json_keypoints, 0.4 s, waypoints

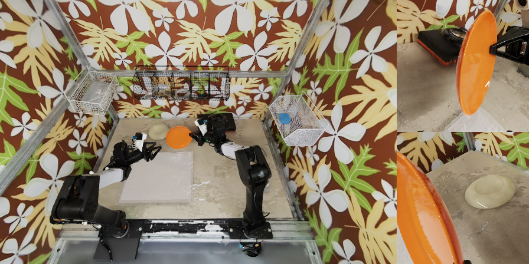R 457 -14 172, 37 90 -23, 86 -42 -28, 3. L 371 170 180, 64 -75 -18, -68 -66 32, 55. Camera -114 -62 906, 63 1 -78, 1 -100 0
{"right": {"points": [413.2, -122.3, 198.8, 447.2, -9.1, 174.9, 467.5, -18.9, 168.4]}, "left": {"points": [294.2, 259.9, 201.5, 345.4, 145.5, 192.0, 396.1, 194.5, 167.9]}}

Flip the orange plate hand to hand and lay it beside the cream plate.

{"right": {"points": [413.2, -122.3, 198.6, 448.6, -9.9, 174.1, 465.9, -18.3, 168.5]}, "left": {"points": [319.4, 240.5, 194.7, 369.3, 125.4, 185.7, 420.5, 174.1, 160.2]}}
